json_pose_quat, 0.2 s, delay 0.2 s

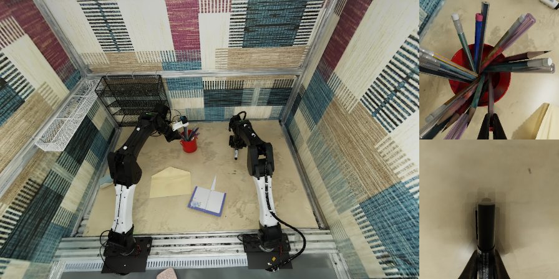R 515 -234 14, 16 -3 -99, -18 -98 0, 16. L 498 102 152, 23 -45 -86, -89 -45 0, 4. Camera -132 -74 906, 63 1 -78, -2 -100 -2
{"right": {"position": [0.515, -0.234, 0.014], "rotation": [0.008, 0.993, -0.090, 0.082], "gripper": 0.016}, "left": {"position": [0.498, 0.102, 0.152], "rotation": [0.138, 0.822, -0.505, 0.224], "gripper": 0.004}}

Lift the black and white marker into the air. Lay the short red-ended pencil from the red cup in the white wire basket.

{"right": {"gripper": 0.003}, "left": {"position": [0.497, 0.100, 0.162], "rotation": [0.139, 0.818, -0.506, 0.234], "gripper": 0.000}}
